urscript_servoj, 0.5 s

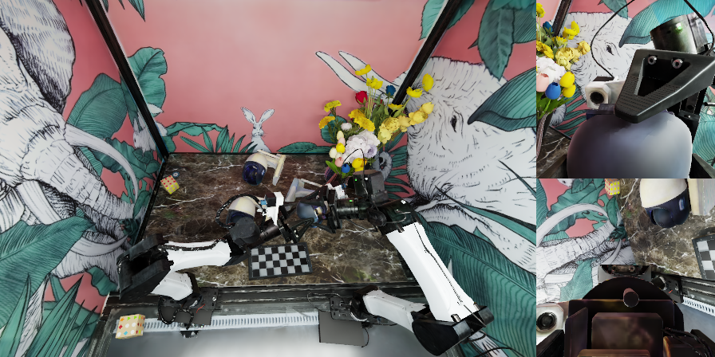R joints 24 67 77 -56 -48 65, 205 -77 346, 13 87 -48, -28 -43 -86, 88. L joints -58 78 36 58 4 -27, 202 -62 339, 42 -86 28, -86 -28 42, 83. Camera -130 53 920, 62 0 -79, 6 -100 4
servoj([0.4234, 1.1669, 1.3525, -0.9785, -0.8400, 1.1269]) # right
rq_move(16) # right
servoj([-1.0112, 1.3622, 0.6354, 1.0148, 0.0721, -0.4697]) # left
rq_move(28) # left

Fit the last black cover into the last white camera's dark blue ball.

rq_move(25) # right
servoj([-0.9891, 1.1540, 0.4311, 1.0126, 0.0902, -0.4801]) # left
rq_move(138) # left
